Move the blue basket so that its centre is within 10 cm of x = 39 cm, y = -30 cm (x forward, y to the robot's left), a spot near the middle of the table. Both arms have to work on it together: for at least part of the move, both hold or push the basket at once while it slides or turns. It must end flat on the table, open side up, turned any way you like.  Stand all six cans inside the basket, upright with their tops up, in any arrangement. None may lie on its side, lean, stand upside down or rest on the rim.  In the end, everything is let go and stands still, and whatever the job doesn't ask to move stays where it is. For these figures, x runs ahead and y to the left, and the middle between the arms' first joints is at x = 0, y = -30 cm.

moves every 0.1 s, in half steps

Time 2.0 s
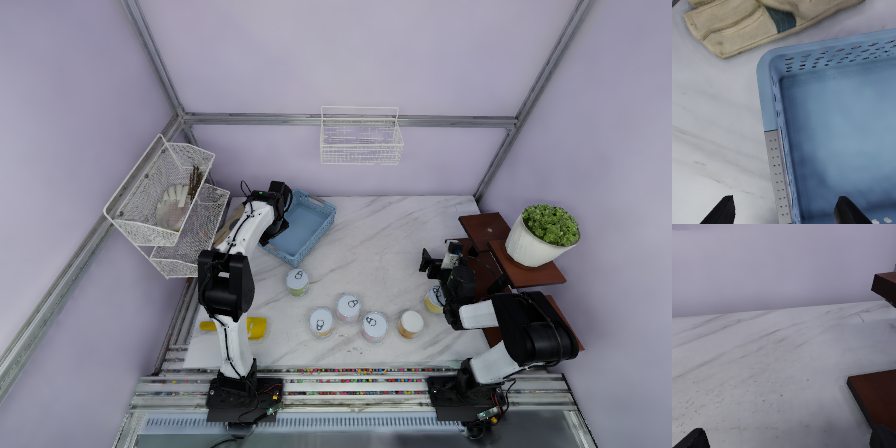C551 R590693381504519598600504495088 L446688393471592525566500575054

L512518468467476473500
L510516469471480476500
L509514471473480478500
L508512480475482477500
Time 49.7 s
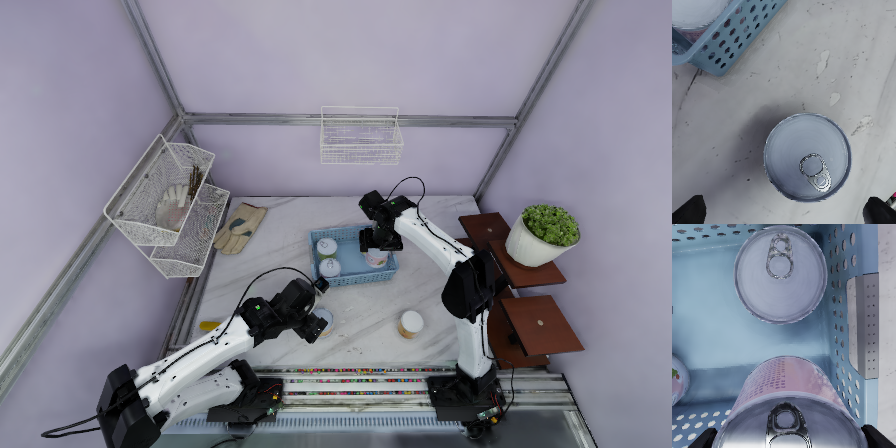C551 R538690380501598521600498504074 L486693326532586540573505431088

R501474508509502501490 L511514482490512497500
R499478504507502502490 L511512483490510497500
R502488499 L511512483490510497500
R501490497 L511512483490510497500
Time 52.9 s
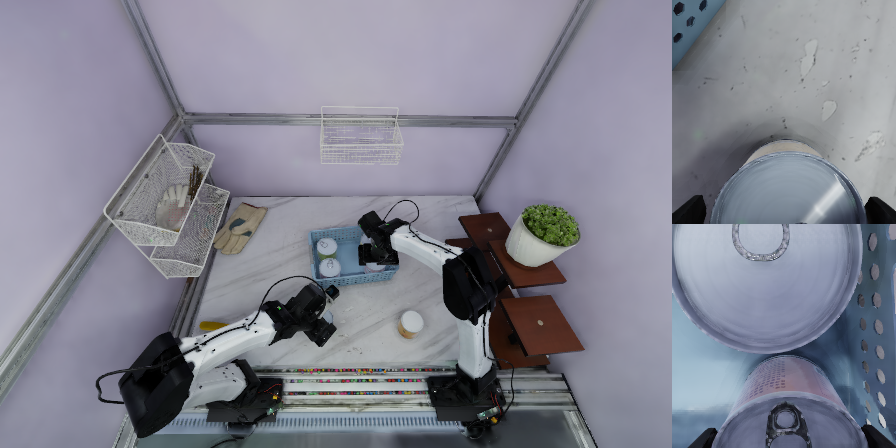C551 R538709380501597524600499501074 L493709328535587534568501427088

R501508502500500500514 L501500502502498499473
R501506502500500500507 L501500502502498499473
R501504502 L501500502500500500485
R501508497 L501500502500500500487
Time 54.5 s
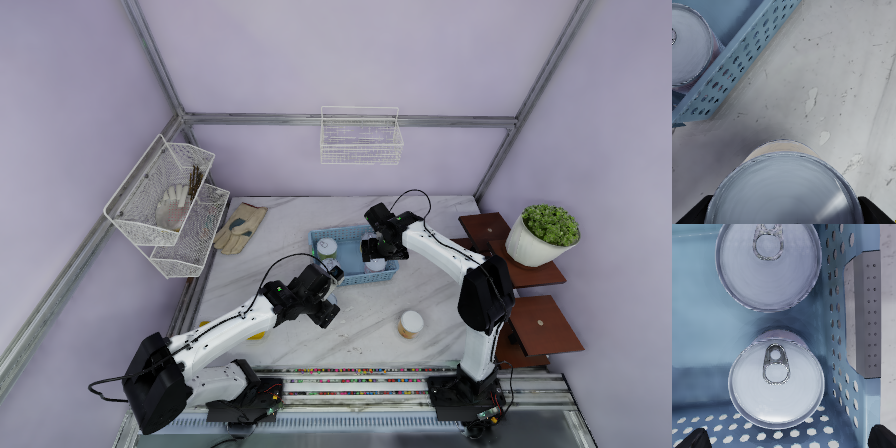C551 R541694375499596528600499509086 L496692335534587536570502429075

R531464411500466500500 L514430546
R530490409497464499500 L521434554
R527498408498464501500 L529434564501504496490
R509496442501474504500 L524450545502506493490
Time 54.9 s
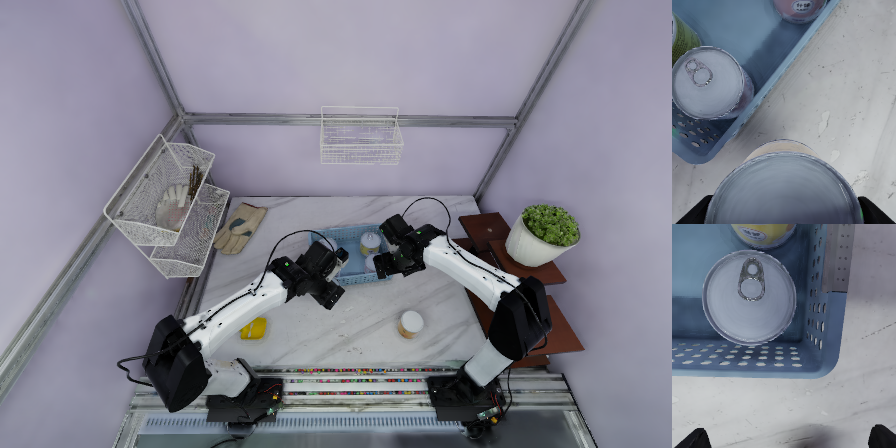C551 R550691360498596526597496522087 L499685344531588535571503430075

R504492446505474507500 L528458550502506493490
R503496442505472507500 L530466557502506493490
R512504420502468506500 L540464579504504492490
R503496442503474508500 L534464560506504492490
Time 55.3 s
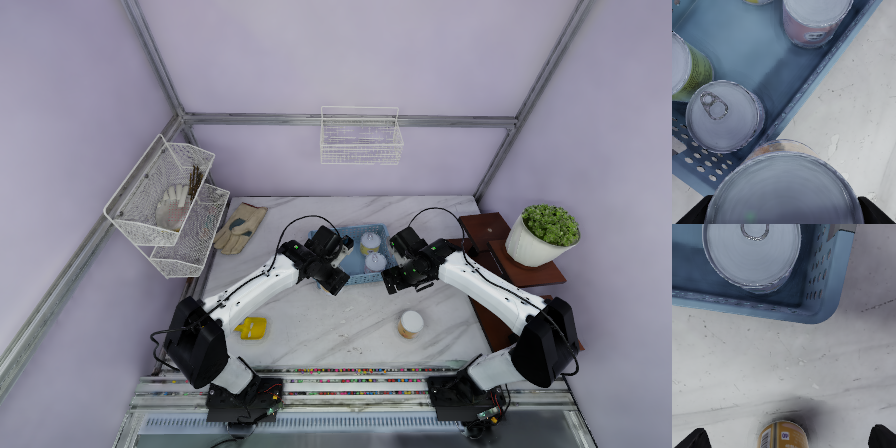C551 R554691350494596527595497532087 L502684353530589533571502430075

R502494444503474509500 L534466560506506492490
R506500439503472508500 L536468566505506490490
R516508418500468506500 L542470585505504490490
R506502439502474506500 L533474565505504490490
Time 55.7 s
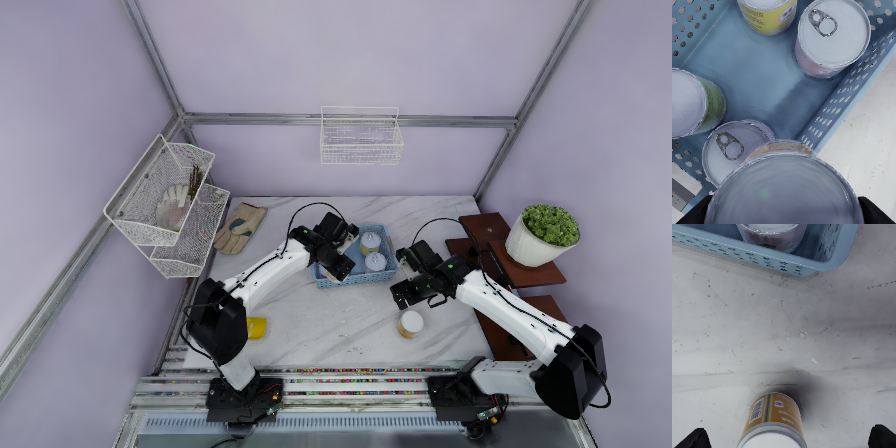C551 R558691340490595529591497542087 L507684364530589533571502430075

R505502441500474506500 L532474561506504492490
R508510436499474504500 L535472564505506490490
R517518420497470503500 L544472584507504489490
R514512425497472503500 L541478587507504489490
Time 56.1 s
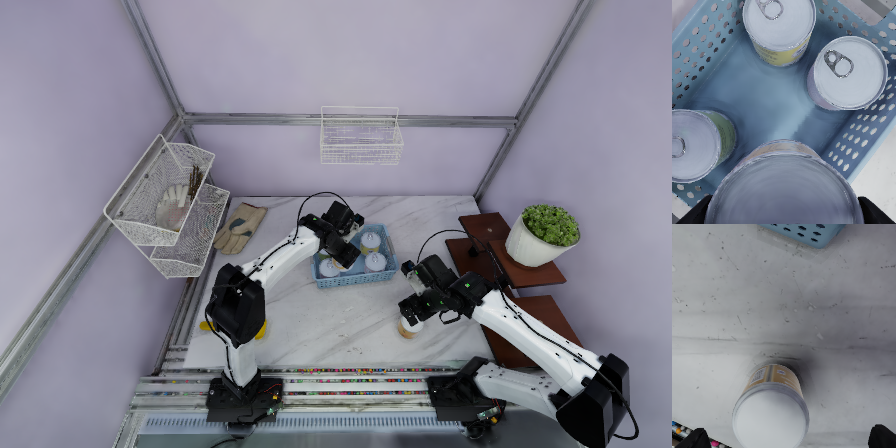C551 R561691331486594530586497551087 L511685375531589534571502430075

R509510440497476503500 L534484575506504492490
R503512453494480502500 L529482560504506492490
R501516460494482502500 L525478548504506492490
R500512468494486502500 L521474537504504492490
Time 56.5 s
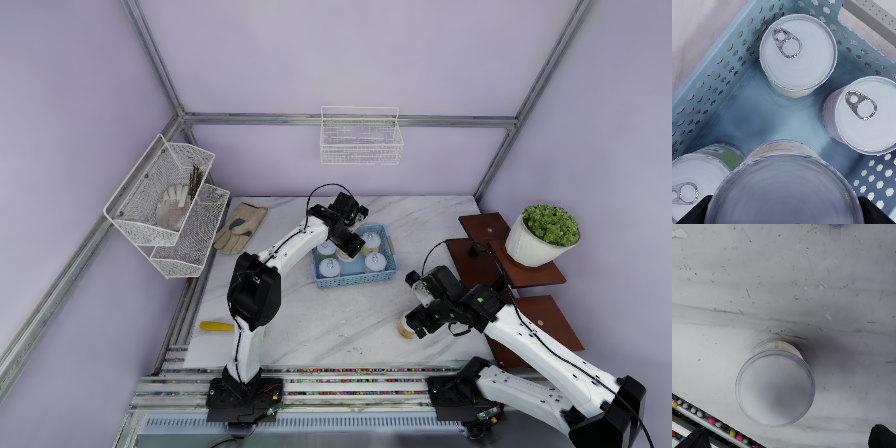C551 R563692325483594529582497557087 L515687384531589534571502430075

R494508477495488504500 L519474530504504492490
R492506484495490504500 L517476526504504492490
R491508486495492504500 L515476525504504492490
R492508488494494502500 L512478523504504492490
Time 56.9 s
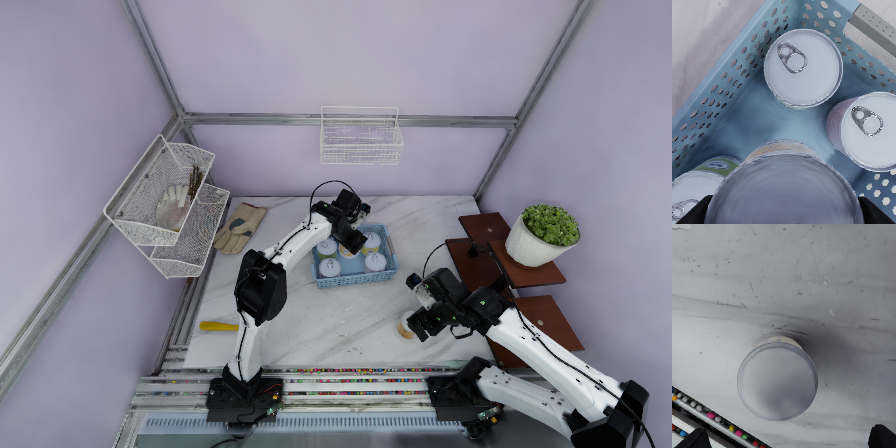C551 R564692324483594529581497558087 L517688387530589534571502430075

R490506489495494504500 L512476523503504490490
R490504489495494504500 L513476525503504490490
R490504491497494503500 L515474525505504490490
R494504494 L513474519506504492490
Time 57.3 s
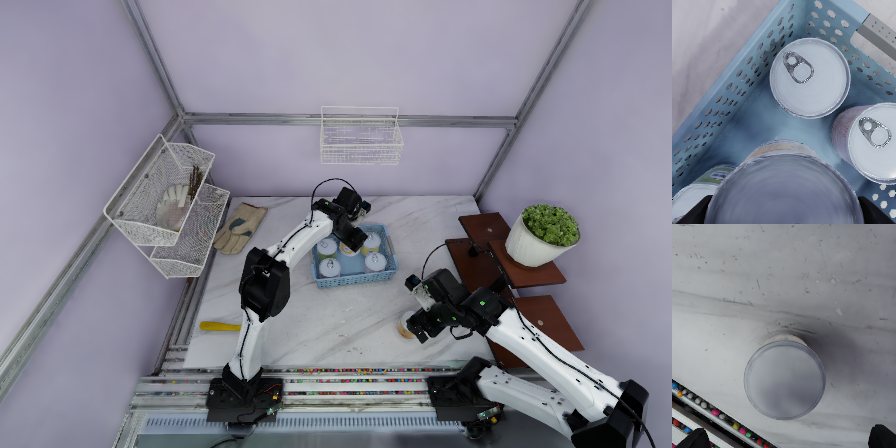C551 R563693323481594527580499560087 L517689390531589533571502430075

R497502497 L510472511504504492490
L510470509506504492490
L510470509506504492490
L509470507506504492490
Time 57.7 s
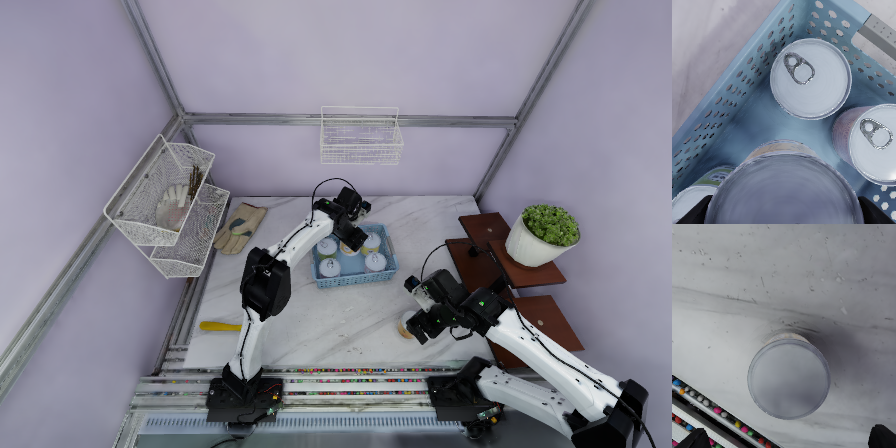C551 R562693323481595526579499561087 L518689390531589533571502430075

L509470507506504492490
L509472507506504492490
L506476506504502492490
L503484503
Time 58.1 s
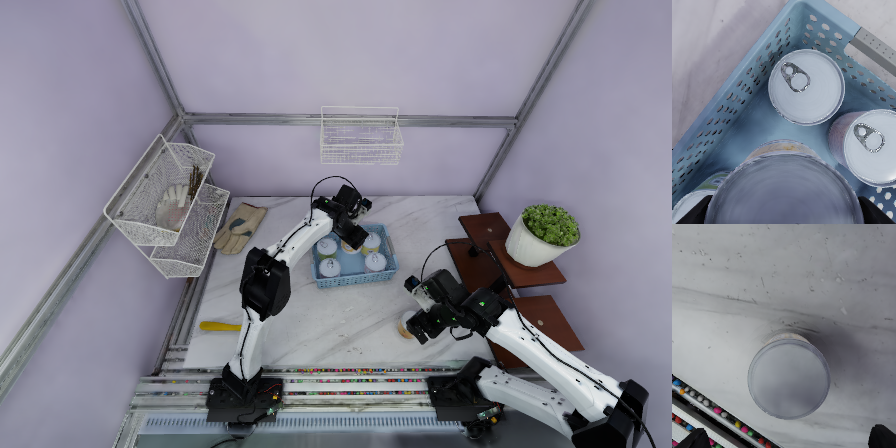C551 R562693323480595526579499561087 L518687391533588534570501429075

L503488503
L503490501
L503490501
L501492502
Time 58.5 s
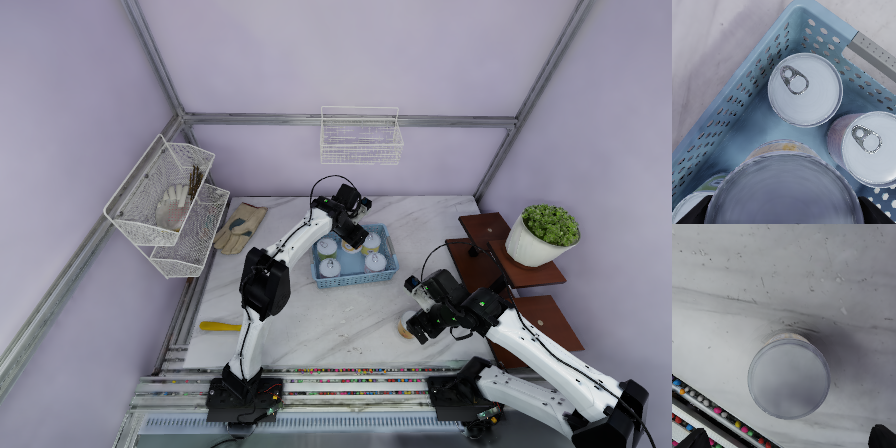C551 R562693323480595526579499561087 L519686391534588534570500428075

L500494500
L500494500
L500494500
L500494500
L500494500
L500496500
L500496500
L500496500
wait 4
R497512503 L503506501
R494524506 L507516502500496500490
R489552512 L507544502
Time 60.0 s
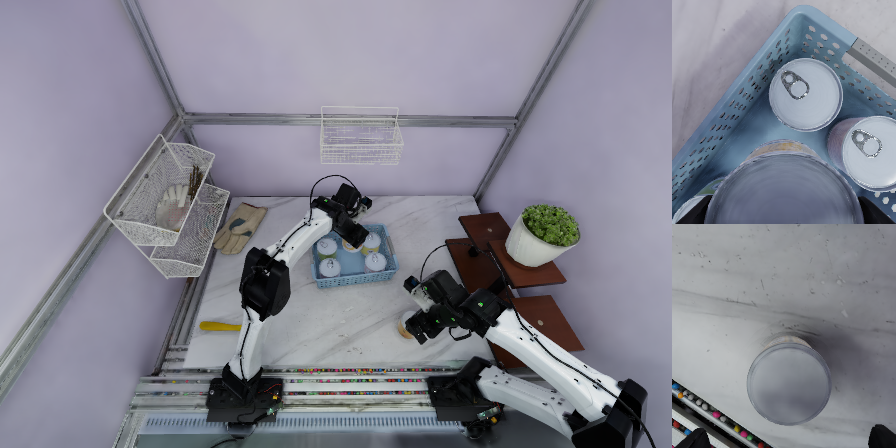C551 R562695323480594527579499561087 L519686392535587535570500429075

R484572516 L507572502499494503490
R481574519 L499590515497494503490
R480562522 L494586532
R480538522506500504500 L493578553
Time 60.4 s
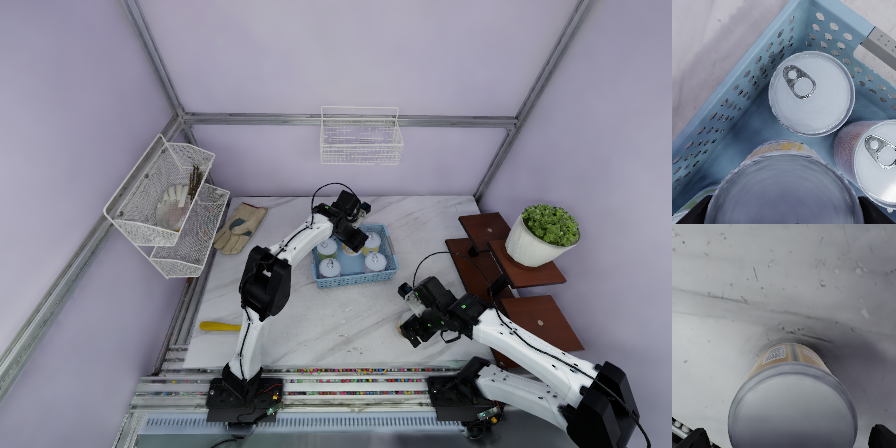C551 R561707324482595524579500561087 L519692394536586536571500430075

R481524519506500504500 L487592561
R487512513 L482602546494498506490
R492508507 L486606526493500509490
R497506503 L487610505487502513490
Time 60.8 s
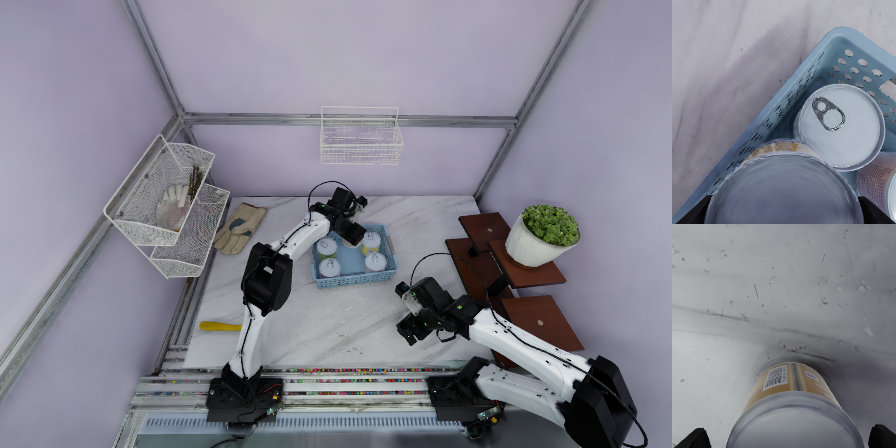C551 R559708326480594527579500561087 L519693401540582541572500431075

R498508501 L487616494484502516490
R499508498 L486618490482500517490
R501508497 L483622489482500517490
R501506497497502499466 L482624485481500517490
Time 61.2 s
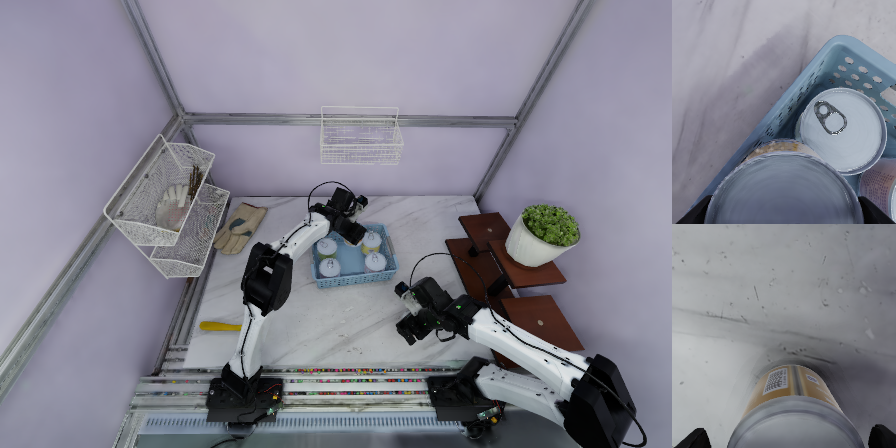C551 R559709326480594527579500561079 L520693402541581542572500430075

R501504497497502499466 L482624485481500519490
R501502497497502499481 L481624483479500520514
R499502498498500501488 L481624483480500522507
R499502498498500501488 L481622483479500520505
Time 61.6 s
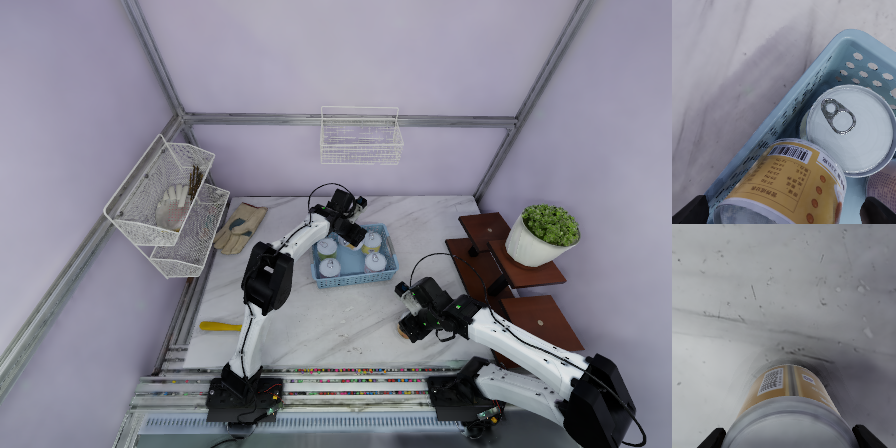C551 R559709327480594527579499561066 L519697403540581542572501431083

R499502498498500501488 L485610480481500517500
L485588482482500515500
L488562485487498511500
L490542489490498508500
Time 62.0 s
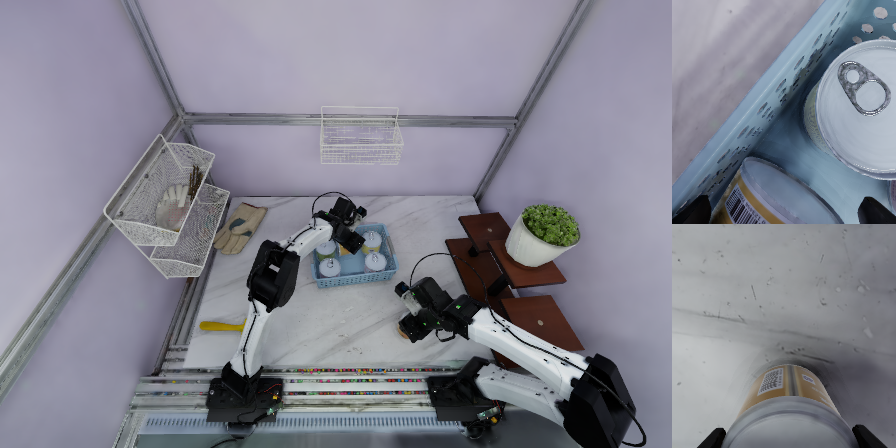C551 R559709327480594527579499561066 L518707401535586537571501430082

R501486497 L493516492495498504500
R501470497 L497508492
R494442506498498501490 L497496492
R487414517500496500490 L497484492
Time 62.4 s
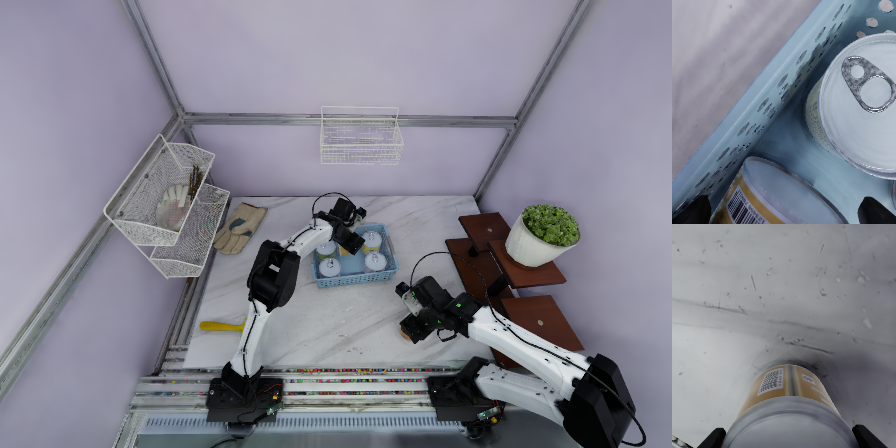C551 R560706326482595524579499561066 L517708401534586537572502430082

R476398529503494503490 L497472492
R468386541506492504490 L487428487496494499500
R463382547503488503490 L478386484497490499500
R459398552501486502490 L460376476501486497507
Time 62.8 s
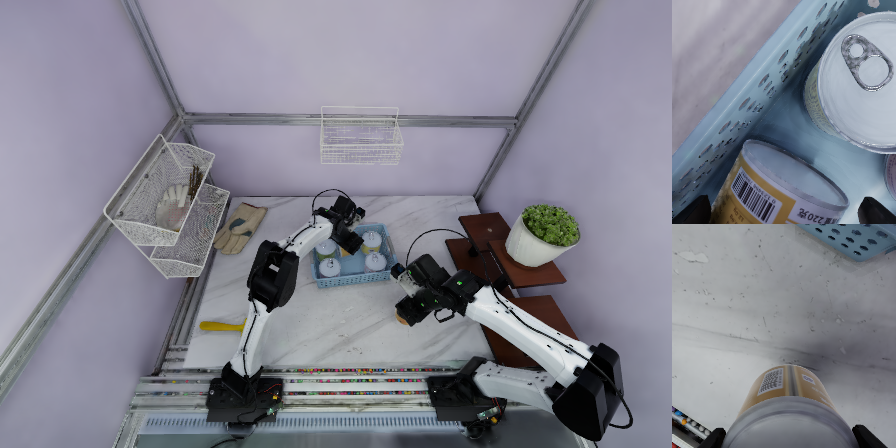C551 R554691333481595525578499563066 L515705398530590533573500432083

R456416556501484502490 L443374471507482495507
R457436553501484502490 L429376465510480492500
R473454537501488502490 L442398478512484492500
R468460543503490503490 L442416480512484492500
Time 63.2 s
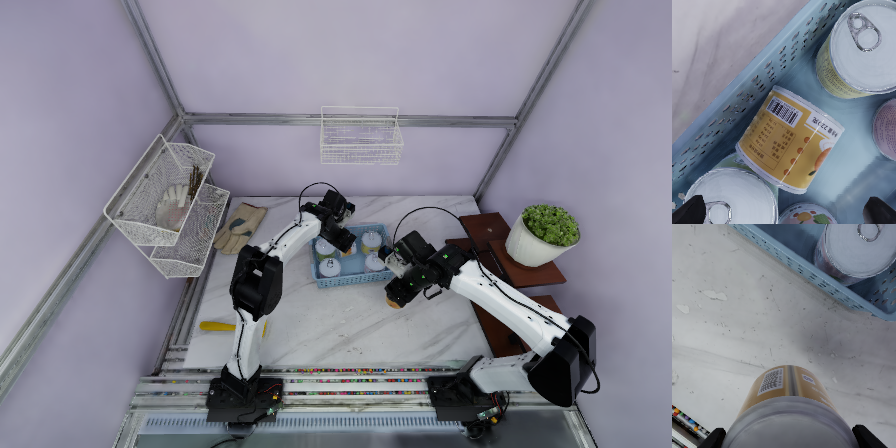C551 R547684341481596522574499568066 L506694393528590534578500438088

R465464552504490505490 L440432474511486494500
R451464568504488505490 L428436463511484494500
R459466559506490506490 L447428480514486493500
R461470558507490508490 L445422483518486492500
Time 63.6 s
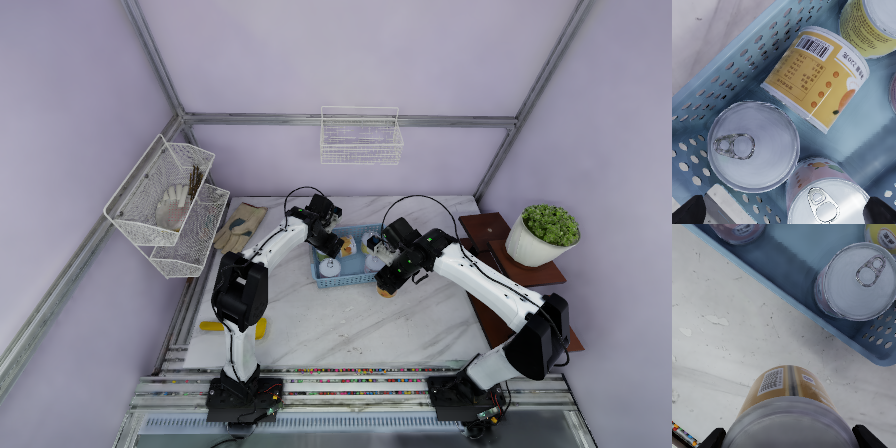C551 R540683349481596520571499571066 L495692386524591534582500443088

R459472559507490508490 L444426484520486491500
R449472573507490508490 L430436469516484492500
R458474561507492508490 L445436481516488492500
R458476561506490506490 L448436484518488492500
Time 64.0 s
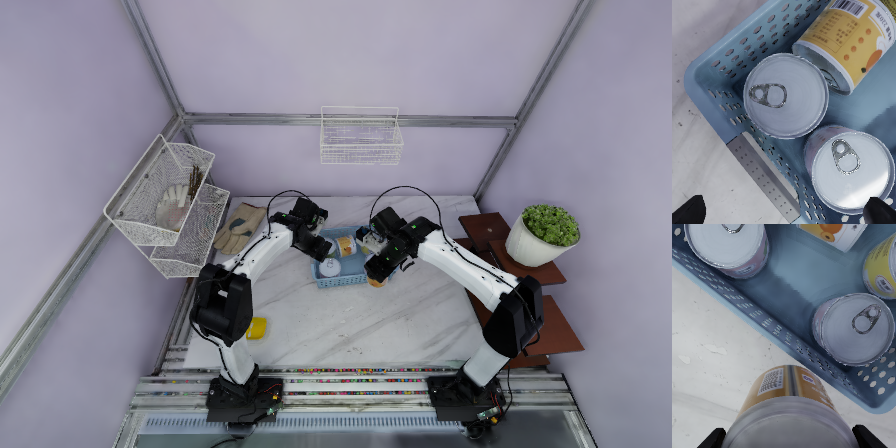C551 R534684358480596519568500573066 L485690381521591536586500449088

R456476564506490506490 L445444481516488492500
R446474578507488508490 L432454469514486493500
R461478558507490508490 L452450483516490492500
R467482552505490507490 L464452489518492492500
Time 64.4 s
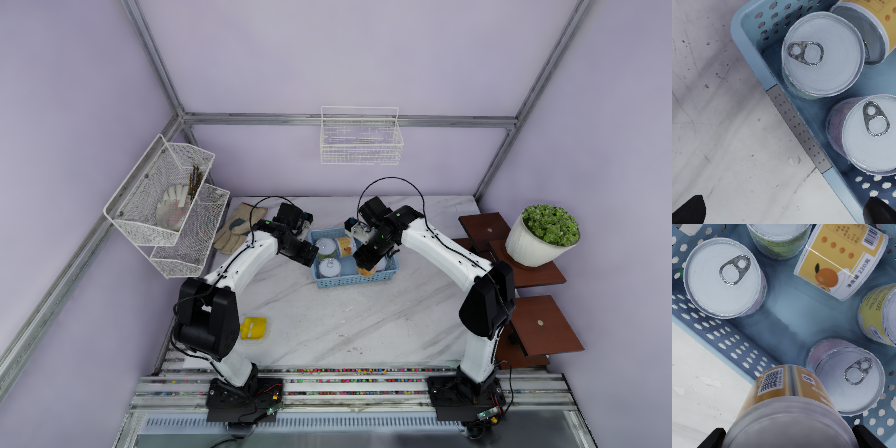C551 R526685368479596519565500576066 L475689375519591538589500455088

R471480546504492505490 L477456495516496492500
R466478554505492507490 L477464493514496493500
R469482551505492507490 L478460497515496495500
R480482534504494505490 L487458498517498494500
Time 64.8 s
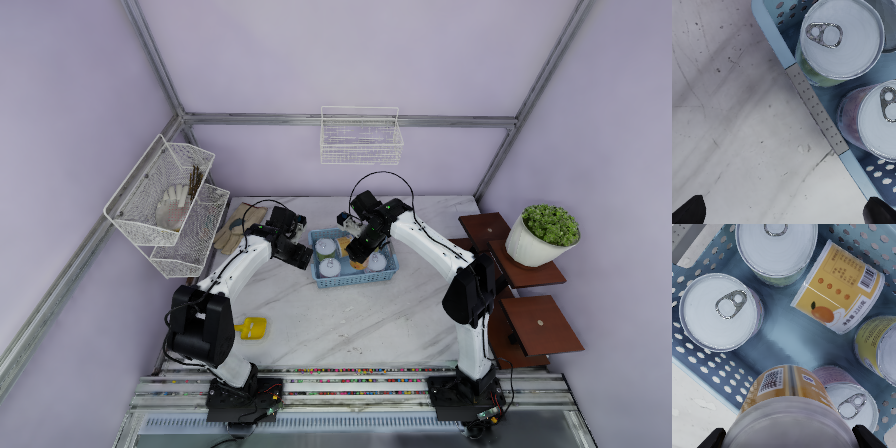C551 R521686374478596519563499577066 L471690373517591538591500458088

R486480528504494505490 L495456504517500494500
R490478525504494505490 L499456509517502494500
R490476525505494507490 L502456512517502494500
R490478525505496507490 L502456512517502494500
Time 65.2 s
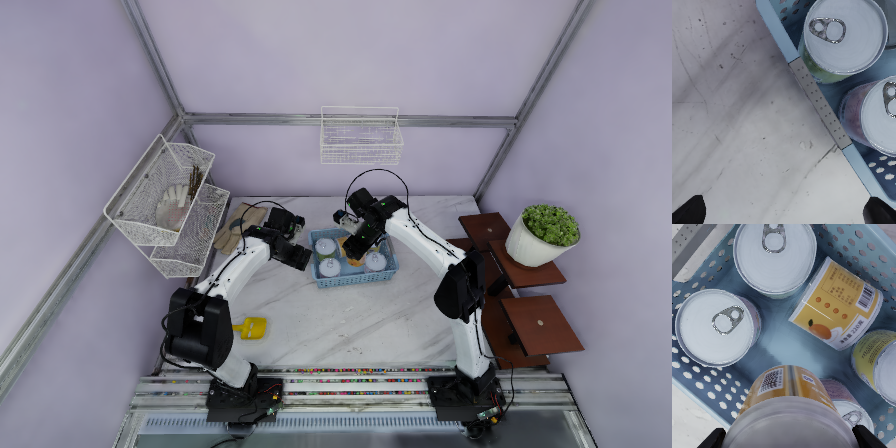C551 R518687378478596519562499579066 L470689372517591538591501459088

R491480522502496506490 L504456511516502492500
R491478522504496505490 L504456511516502492500
R491478522505496507490 L503462509514502493500
R497478516505496507490 L505474507509502495500
